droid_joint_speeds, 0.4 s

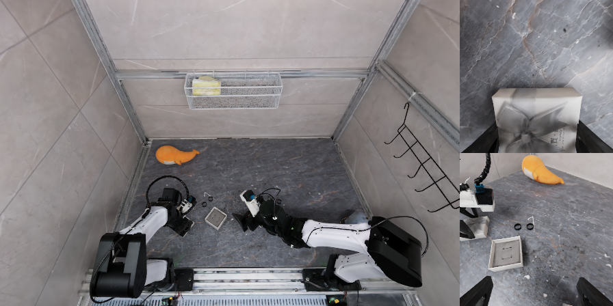R joints 58 80 32 19 10 8, 231 16 136, 60 64 -48, 72 -70 -4, 90. L joints -2 74 30 -36 5 32, 210 280 22, 16 -11 -98, -57 -83 0, 72. Camera -122 67 901, 64 0 -76, 0 -100 0

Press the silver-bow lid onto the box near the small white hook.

[-0.31, -0.42, 0.03, -0.68, -0.03, 0.05, 0.00, -0.02, -0.25, 0.29, -0.46, 0.26, -0.07, 0.26]
